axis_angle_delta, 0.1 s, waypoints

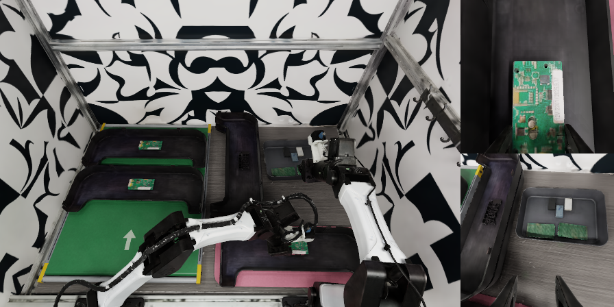R 374 -298 217, 65 17 -74, 16 -98 -9, 37. L 184 -237 35, -4 -49 -87, -100 2 3, 47. Camera -104 -43 911, 61 -1 -79, -1 -100 1

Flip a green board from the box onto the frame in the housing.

right position: 0.0 0.0 0.0; rotation: 0.95 0.30 0.09 0.8; gripper: 3.6
left position: -0.1 -0.1 -0.6; rotation: 0.79 -0.24 0.56 1.1; gripper: 3.9
